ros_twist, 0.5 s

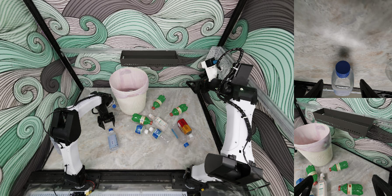R 392 -308 418, 77 53 -35, 57 -82 0, 94. L 303 201 67, -33 -11 -94, 37 -93 -2, 63. Camera -59 -63 801, 65 0 -76, 0 -100 0

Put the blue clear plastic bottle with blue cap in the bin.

right_twist: {linear: {x: 0.000, y: 0.000, z: 0.000}, angular: {x: 0.00, y: 0.00, z: 0.00}}
right_gripper: {position: 0.094}
left_twist: {linear: {x: -0.011, y: -0.004, z: -0.057}, angular: {x: -0.04, y: 0.08, z: -0.01}}
left_gripper: {position: 0.064}
